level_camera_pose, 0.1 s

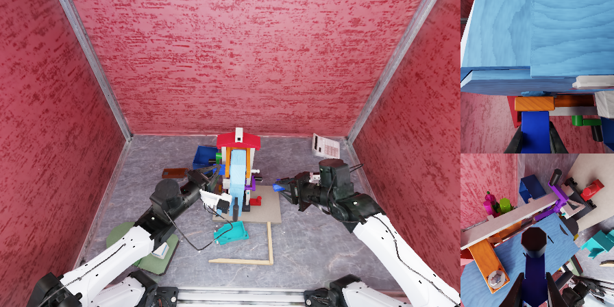R 162 630 396, -67 53 52, 20 80 -56, 21. L -37 586 426, 68 0 73, -1 100 1, 24. Camera 898, 0 76 65, 100 -1 0
R541658349433553552520580444021 L491647356568500573499600501024

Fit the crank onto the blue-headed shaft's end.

R538647355436537567501588452000 L492647355570500571499600501000
